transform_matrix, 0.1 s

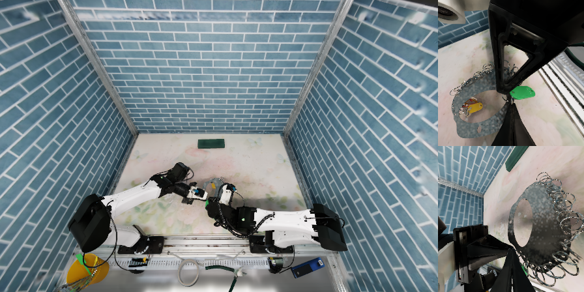R 165 -20 157, 70 47 -54, -12 -67 -74, 1. L 171 16 136, -16 -78 -60, -93 32 -17, 1. Camera -131 -50 894, 65 -1 -76, -1 -100 1
right matrix: 0.707 -0.115 0.698 0.165 -0.575 -0.668 0.473 -0.020 0.411 -0.735 -0.538 0.157; gripper: 0.001
left matrix: -0.326 -0.932 -0.162 0.171 -0.530 0.321 -0.785 0.016 0.783 -0.170 -0.599 0.136; gripper: 0.001

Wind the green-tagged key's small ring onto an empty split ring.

right matrix: 0.712 -0.111 0.693 0.164 -0.581 -0.648 0.493 -0.015 0.395 -0.754 -0.525 0.162; gripper: 0.000
left gripper: 0.000
